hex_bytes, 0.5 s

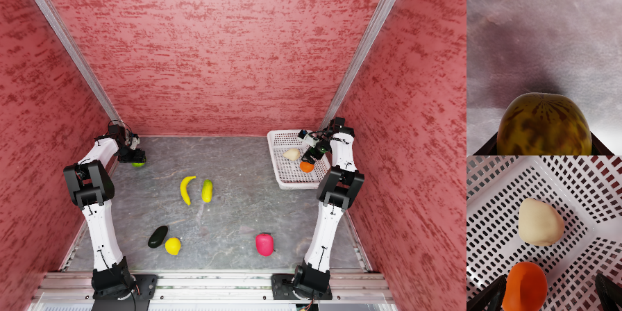R 382 701 595, -22 89 41, 63 -19 76, 90. L -497 765 593, 1 94 34, 100 -1 0, 64. Camera 800, 1 77 63, 100 -1 0

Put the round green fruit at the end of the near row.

8077FF7FA8158128030007FC801800800800800567
